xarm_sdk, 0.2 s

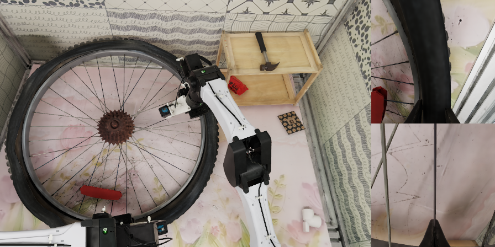R 485 -88 92, 17 17 -97, 88 42 23, 3. L 89 74 84, 25 -3 -97, -95 -22 -24, 28. Camera 5 -56 881, 48 -3 -88, 2 -100 4
right.set_servo_cartesian([484.8, -87.5, 91.5, 166.9, -4.4, 116.3])
right.set_gripper_position(27)
left.set_servo_cartesian([88.5, 74.1, 83.9, -166.2, -4.9, -78.2])
left.set_gripper_position(259)

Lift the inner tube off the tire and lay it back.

right.set_servo_cartesian([484.9, -87.5, 91.5, 166.9, -4.3, 116.2])
right.set_gripper_position(0)
left.set_servo_cartesian([90.6, 84.3, 64.9, -166.2, -2.4, -77.7])
left.set_gripper_position(210)
